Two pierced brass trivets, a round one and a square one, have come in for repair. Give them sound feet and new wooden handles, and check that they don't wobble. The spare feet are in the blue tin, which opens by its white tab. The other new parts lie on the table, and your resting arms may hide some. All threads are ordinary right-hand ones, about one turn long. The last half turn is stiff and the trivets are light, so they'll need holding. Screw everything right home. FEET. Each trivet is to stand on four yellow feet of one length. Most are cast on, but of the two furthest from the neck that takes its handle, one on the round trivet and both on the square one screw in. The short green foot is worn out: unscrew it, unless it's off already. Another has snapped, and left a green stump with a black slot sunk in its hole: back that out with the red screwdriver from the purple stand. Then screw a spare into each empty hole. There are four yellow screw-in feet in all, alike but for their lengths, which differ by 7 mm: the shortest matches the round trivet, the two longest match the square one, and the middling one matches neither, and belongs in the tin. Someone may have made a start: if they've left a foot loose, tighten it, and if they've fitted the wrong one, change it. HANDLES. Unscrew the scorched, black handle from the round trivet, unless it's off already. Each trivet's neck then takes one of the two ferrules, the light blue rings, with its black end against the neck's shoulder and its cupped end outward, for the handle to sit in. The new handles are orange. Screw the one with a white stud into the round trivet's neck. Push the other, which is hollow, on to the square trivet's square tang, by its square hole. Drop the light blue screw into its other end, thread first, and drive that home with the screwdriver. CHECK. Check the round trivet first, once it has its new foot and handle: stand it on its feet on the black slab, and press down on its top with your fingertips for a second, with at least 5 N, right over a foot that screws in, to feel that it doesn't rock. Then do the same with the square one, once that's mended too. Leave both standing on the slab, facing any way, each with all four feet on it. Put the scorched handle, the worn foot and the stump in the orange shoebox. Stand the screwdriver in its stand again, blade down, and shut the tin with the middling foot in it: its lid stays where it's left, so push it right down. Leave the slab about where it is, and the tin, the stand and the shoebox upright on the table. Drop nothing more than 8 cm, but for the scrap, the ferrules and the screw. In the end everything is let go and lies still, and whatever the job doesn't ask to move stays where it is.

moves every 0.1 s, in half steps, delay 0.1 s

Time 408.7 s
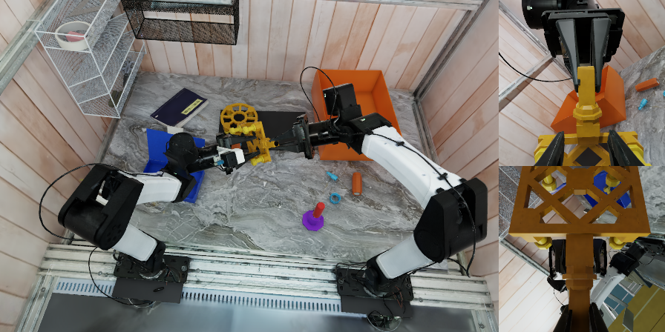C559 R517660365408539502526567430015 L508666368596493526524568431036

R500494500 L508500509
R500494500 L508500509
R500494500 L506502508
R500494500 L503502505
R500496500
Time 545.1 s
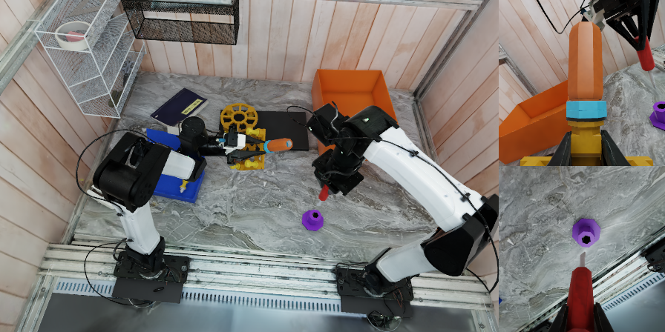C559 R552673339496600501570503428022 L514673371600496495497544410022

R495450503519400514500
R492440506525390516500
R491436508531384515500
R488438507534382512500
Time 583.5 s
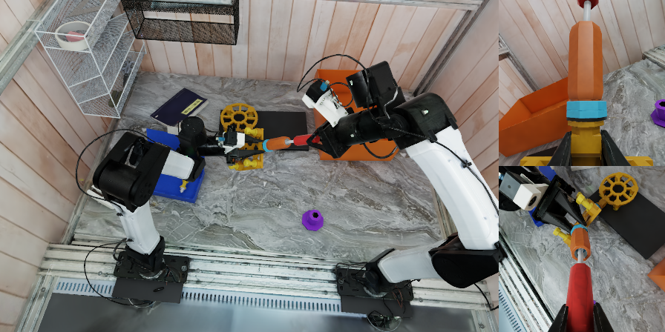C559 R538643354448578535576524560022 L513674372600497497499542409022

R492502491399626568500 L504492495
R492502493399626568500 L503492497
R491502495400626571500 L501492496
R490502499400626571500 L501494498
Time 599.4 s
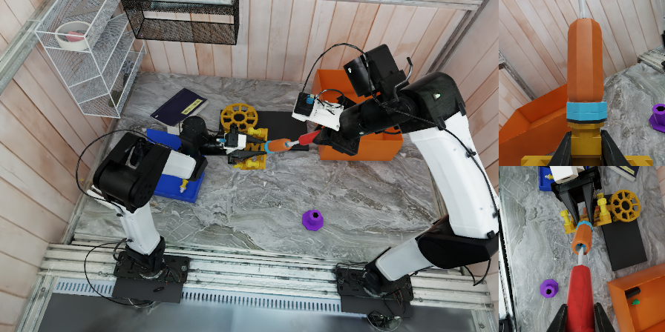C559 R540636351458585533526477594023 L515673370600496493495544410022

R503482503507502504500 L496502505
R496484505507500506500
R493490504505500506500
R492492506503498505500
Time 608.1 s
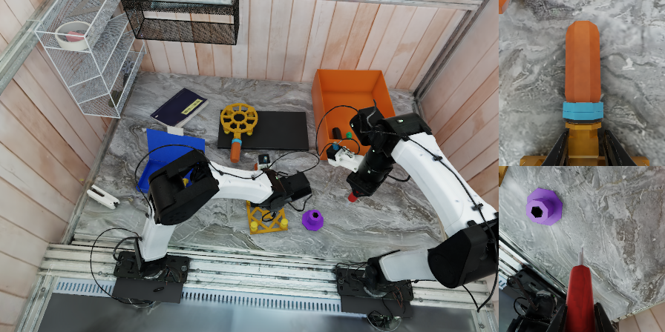C559 R574681340501600497570501572023 L515720362492583556599501513028

L497480491
L499462489494500500500
L501442488488500499500
L502436499471500493500
L498438506453500488500
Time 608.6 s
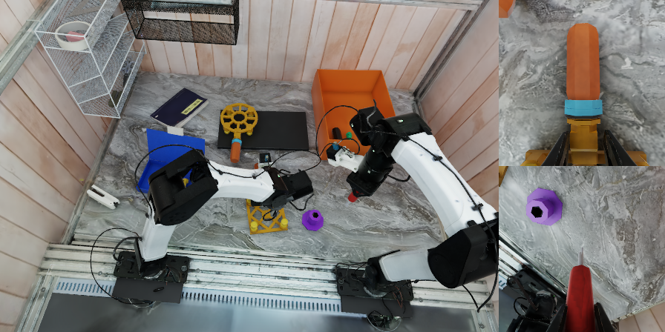C559 R574681340501600497570501572023 L516716361491585553599503513028

R490504497 L491450522431500486500
R480506496 L483460530415502485500
R459512492 L483480524406508487509
R437518488 L483510508400514492509
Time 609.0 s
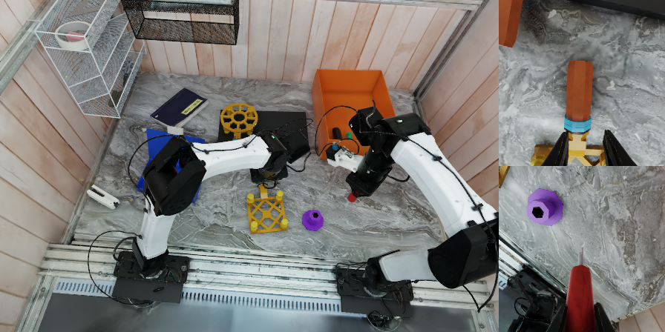C559 R572681340501600498569500573023 L516706374499596526598496519032

R425524486 L484530485408518494517
R421530485498508499500 L485528473421516493512
R431534488496512499500 L487514465443514494510
R441536489494512498500 L494502469464510496500
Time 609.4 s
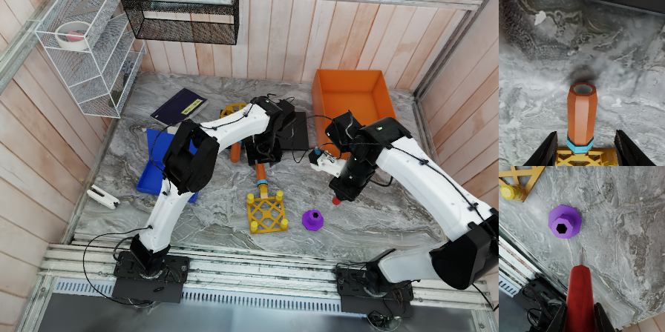C559 R560682337501600500566500575023 L514713379501600491599500515049

R459532492495512496500 L498494470476508495500
R469528493495510496500 L499492475484504497500
R483524495495508496500 L499494481487502496500
R491522495495506496500 L499496483488502497500
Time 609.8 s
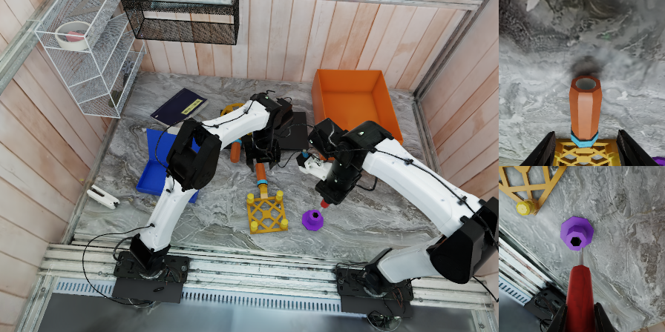C559 R555683337501600500569499572023 L513712377501599486599501513051

R495520496495504496500 L500496485490502497500
R495520494494502498500 L500496487490500497500
R495520494494502498500 L499496489492500498500
R495520494495502496500 L498498493
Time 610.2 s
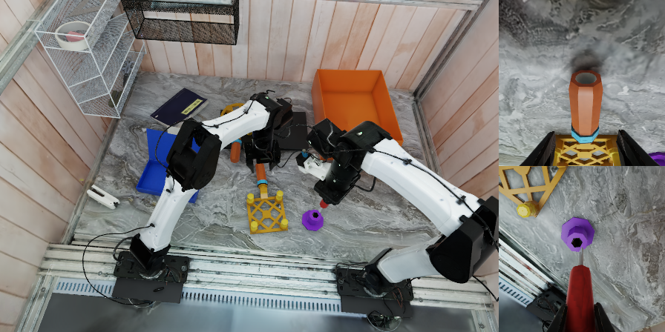C559 R555684337501600500570499571023 L514712376502599483599500512051

R495516494 L499500496
R497512497
R501506498
R500502500
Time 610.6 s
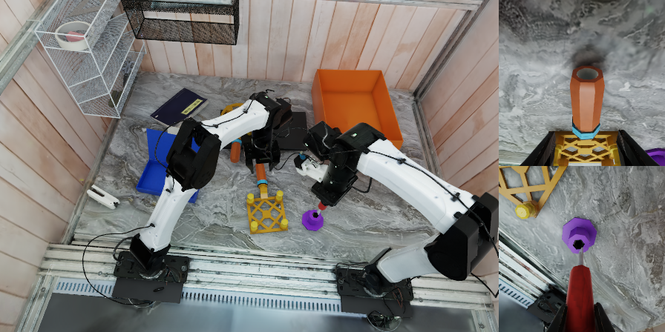C559 R554686337502600499570500571023 L513712375502598482599500512051

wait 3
R499500498 L501518504
R497502497 L503534505500504500500
R495504494 L503544505
R495504494 L501548502
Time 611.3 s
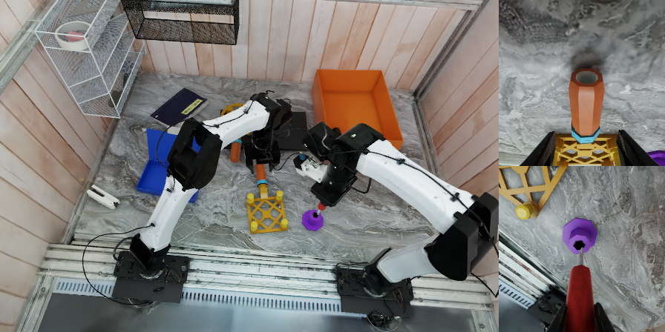C559 R554686336502600499570500571023 L514714375502598481599500511051

R497504495 L499546502
L501540504
L503530505
R498506499 L503520505
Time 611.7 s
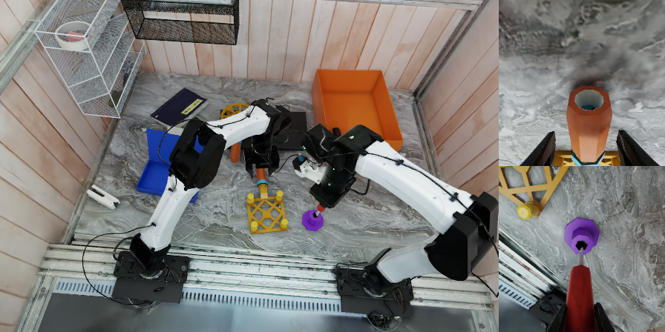C559 R553687336502600498571500571023 L513720375501598481599501511051

R498512499 L503512505
R500516500 L501510502
R499516502 L499510502
R499514502 L499508502
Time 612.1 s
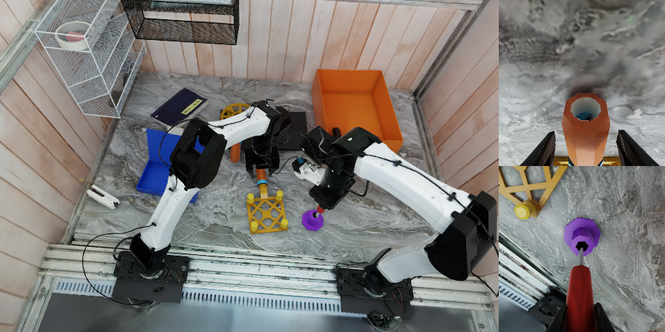C559 R554689335503600498571500571023 L514720376502598481599500511051

R499518502 L498508499
R500518500 L498506499
R500516500
R499516502
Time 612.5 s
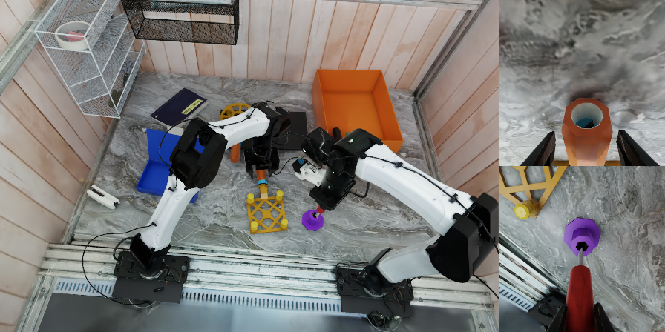C559 R554689335502600499571500571023 L514722376502598481599500510051

R499516502
R499516502
R499516502
R499516502
R499516502
R499516502
R499516502
R499516502
R499516502
R499516502
R499504502 L500498500500498500495
R499494504 L500498500500498500495
R499490504 L498498499500500500490
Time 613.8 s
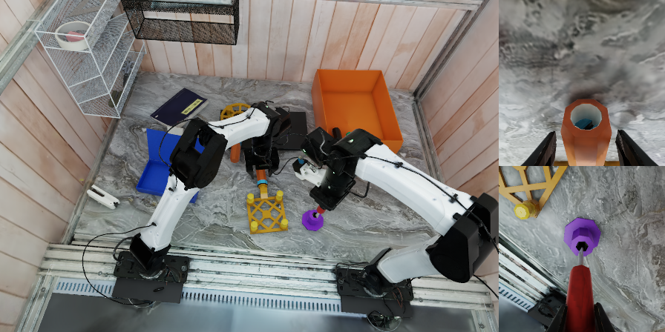C559 R554689335502600499571500571023 L514722376502598482599500510047

R496492507 L498498499500500500490
R495492511 L500498500500500500490
R495492511 L501500498500500500490
R495492509 L501498498500500500490
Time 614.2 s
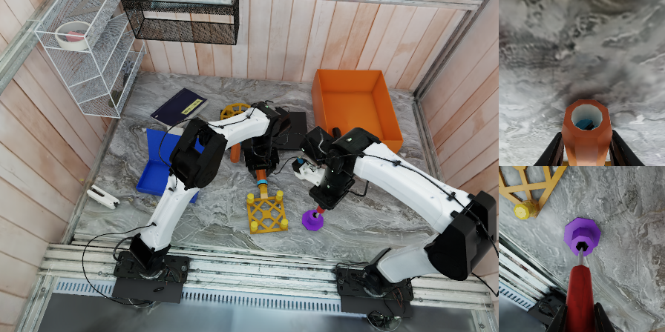C559 R553689335503600497571500571023 L513722376502598482599500511033

R495498509 L501498498500500500490
R495502509 L501498498500500500490
R495508509 L500496500500500500495
R498512508 L501494498502500501495
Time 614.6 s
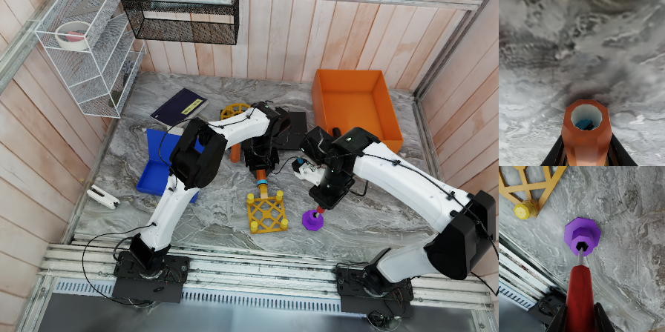C559 R553689335503600497571500571023 L513722376502598482599500511029

R498516506 L501494498500500500495
R498522506 L500494500500500500505
R498522506 L501494498
R498520508 L501494498
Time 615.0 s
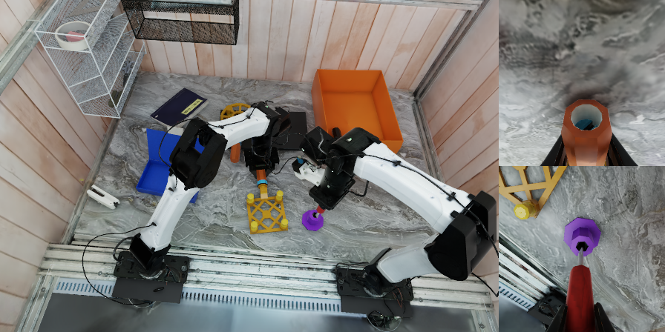C559 R554689335503600498571500571023 L513722376502598482599500511029

R498520508 L501494498
R498520508 L501494498
R496520507 L501494498
R498520508 L501494498
R498520508 L500494500
R496520507 L500494500
R498520508 L500494500
R496520507 L501494498
R496520507 L500494500
R498520508 L500494500
R498520508 L500494500
R498520508 L500494500
R498520508 L500496500
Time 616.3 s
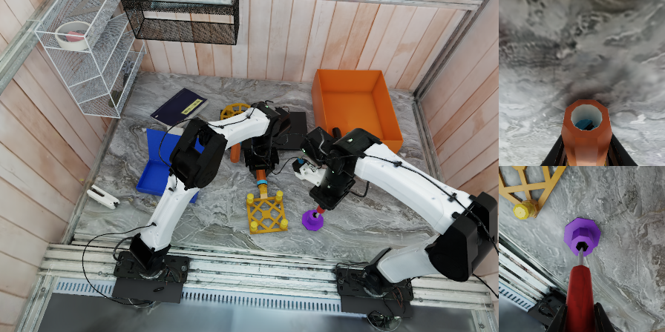C559 R554689335502600498571500571023 L513722376502598481599500511029

R496520507 L502496501
R498520508 L503496503
R498520508 L501496502
R498498508 L501496502
R498476508
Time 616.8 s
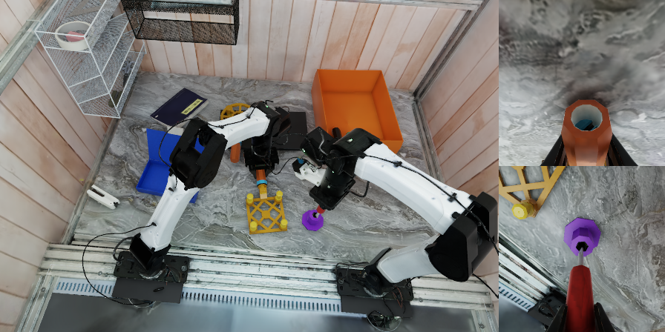C559 R554689335502600498571500571023 L513721376501598481599501511029

R496478507
R495478509
R501490502
R502498499
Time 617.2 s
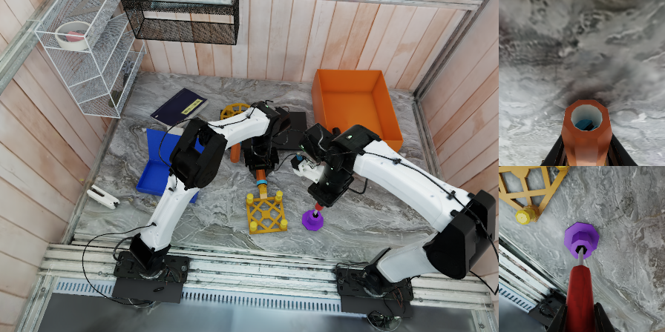C559 R552687337502600499571499571023 L513721376501598481599501511029

hold
hold
hold
hold
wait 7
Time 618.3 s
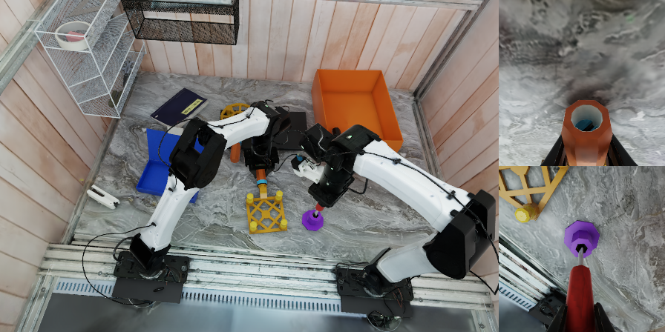C559 R553687336502600498571500571023 L513721376502598481599500511029

R499498502
R499498504
R499502504
R499508502
R499514502
R499520502
R499526502
R500528500
R498522501
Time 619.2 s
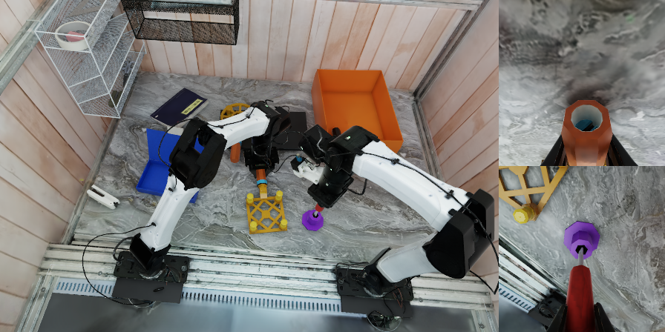C559 R553689336503600498571500571023 L513721376502598482599500511029

R498516501
R498512501
R500512500
R500512500
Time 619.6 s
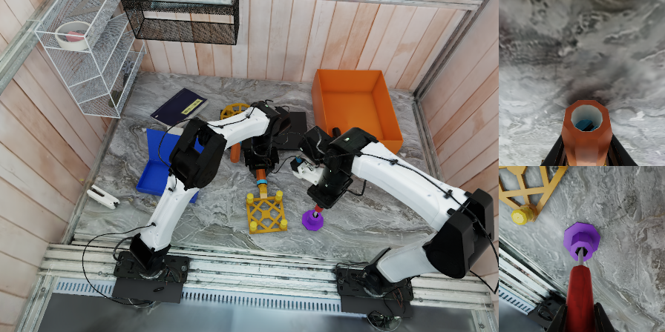C559 R553690337502600498571500571023 L513721376502598482599500511029

R500512500
R500510500
R499504502
hold
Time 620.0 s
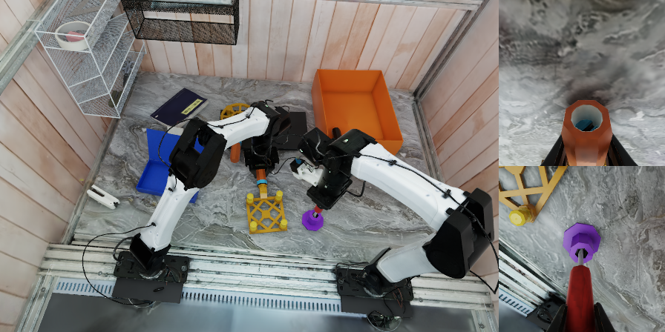C559 R553691337502600498571500571023 L513721376502598482599500510029

hold
hold
R501512498500498500490 L500502500499500502490
R501520498
R501520498
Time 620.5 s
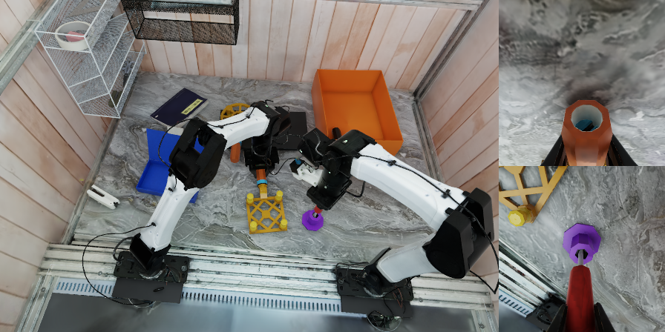C559 R553693336503600498570500571023 L513721376502598482599500510029

R499516502
R499514502
R499516502
R498514501
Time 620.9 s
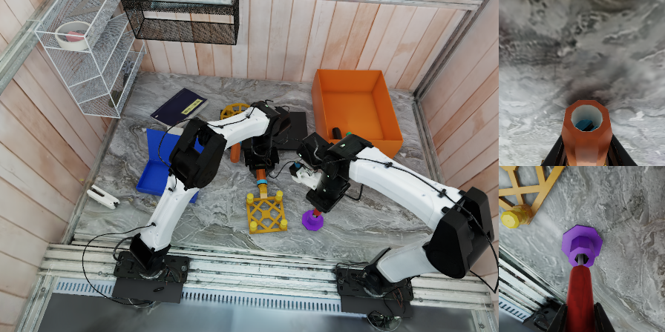C559 R553696336503600498570499571023 L513721376502598482599500510029

R498514501
R498514501
R499512502
R499508502 L499504498
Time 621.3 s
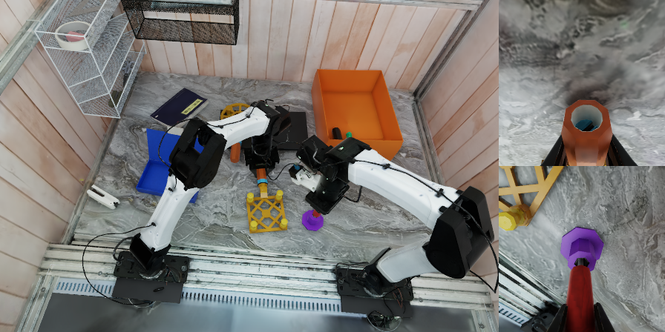C559 R553698336502600498570499572023 L514720376502598483599500510029

L499504496
R499502502499500502521 L497504495
R500500500500500500521 L497506495
R500500500498500499514 L495506494
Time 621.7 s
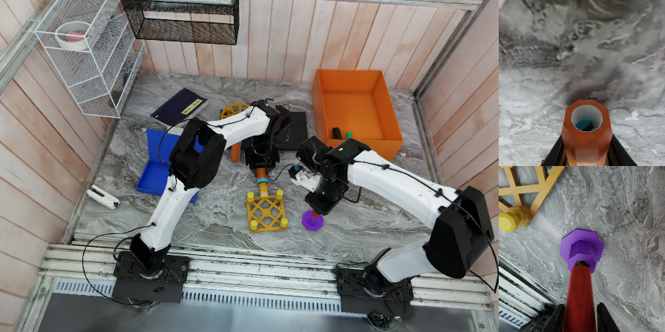C559 R552699337502600499570499572042 L514720377502599483599500510029

L495506494
L497506495
L497506495
L499506498
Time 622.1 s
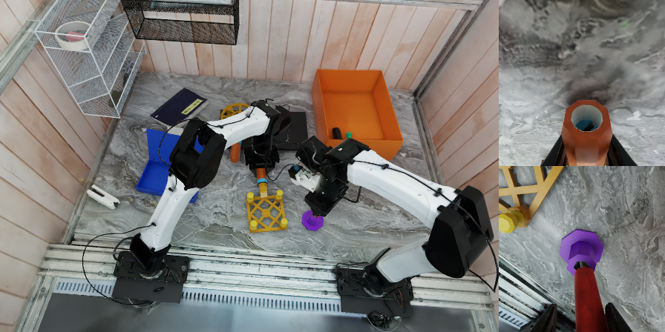C559 R552699337502600499570499572042 L513720376501598482599500510029

L499504498
hold
hold
hold
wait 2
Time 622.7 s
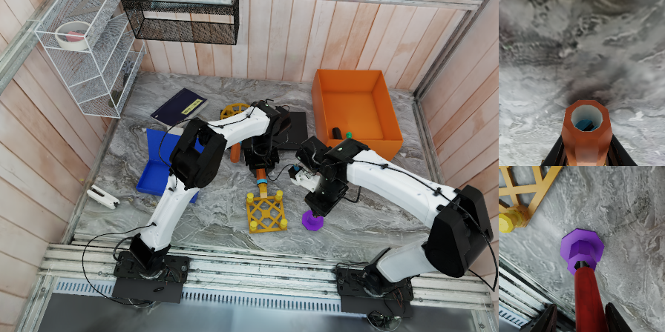C559 R553699336503600498570500572042 L513721376501598482599501511029

hold
hold
hold
hold
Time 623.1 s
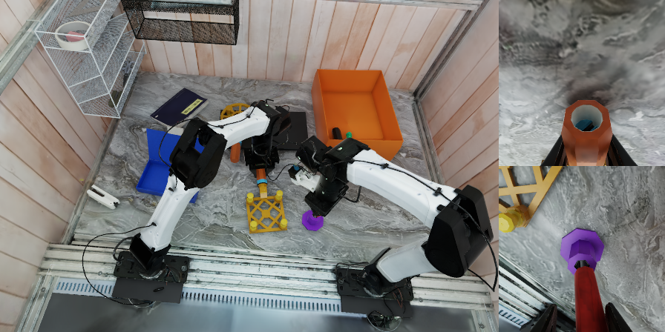C559 R553699337502600498570500572042 L513721376501598482599501511029

hold
hold
hold
hold
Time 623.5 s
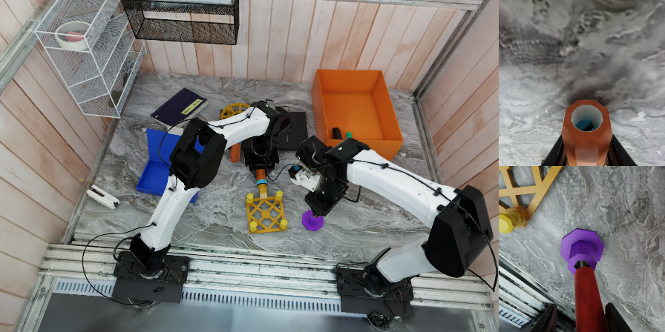C559 R553699337502600498570500572042 L513721376501598481599501511029

hold
R500500500502500501518
R500500500502500501518
R500500500502500501509
hold
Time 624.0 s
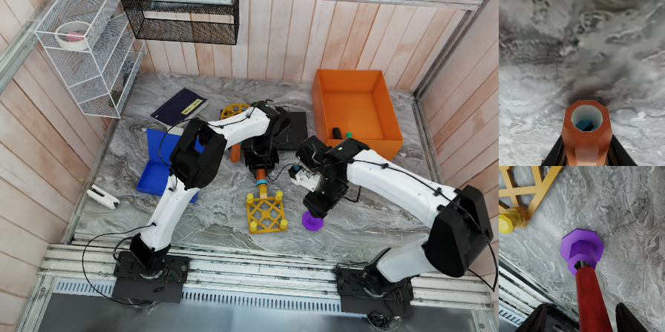C559 R553699337502600498570500572060 L513721376501598481599501511029

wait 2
R500484500
R500468500
R492448498502498501500
R486434498502496501500
R478446491500480500500
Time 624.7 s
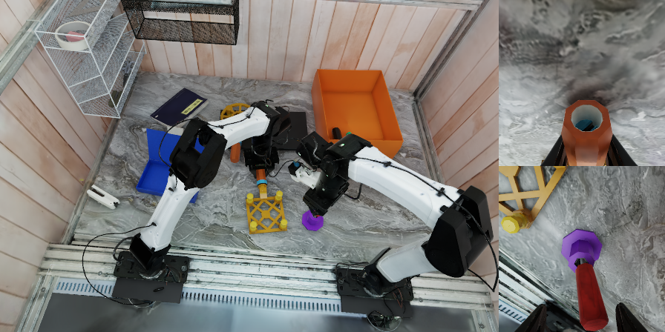C559 R551693338501600500569499572060 L513721376501598481599501511029

R472462483498462499500
R457486477499440498500
R442500479501424498500
R427508480502412499500
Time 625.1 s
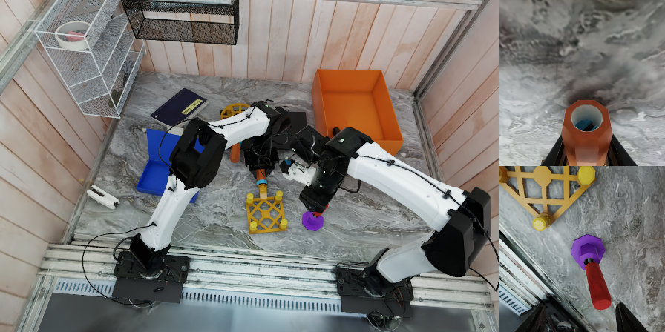C559 R544688335499600502550499586060 L513721376501598481599501511029

R419510486506406502500
R415514490509404505500
R415518492510402507500
R415526492510400507493
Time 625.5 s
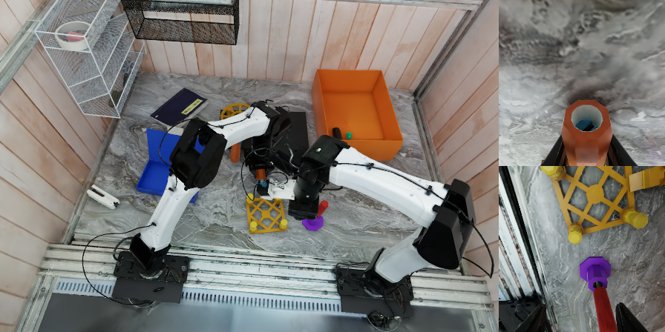C559 R534690331498600502505498600060 L513721376501598481599501511029

R411532491512398508493
R407536489512396508491
R405538489514394508494
R413542491514398508491
